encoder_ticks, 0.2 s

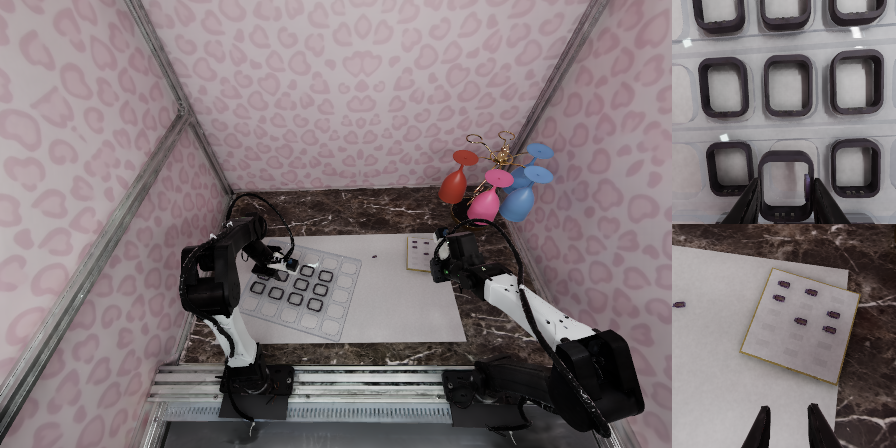R joints 16 72 42 -24 2 3, 315 -221 108, 57 12 -81, 21 -98 0, 27. L joints 6 107 71 -59 18 115, 312 284 48, -7 -33 -94, -95 30 -3, 37. Camera -117 36 887, 60 6 -79, 4 -100 -5
2226,2867,2526,1779,2071,2082,27,2119,3262,2852,1375,2255,3355,37

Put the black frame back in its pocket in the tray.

2226,2867,2526,1779,2071,2082,30,2120,3279,2851,1376,2255,3356,0
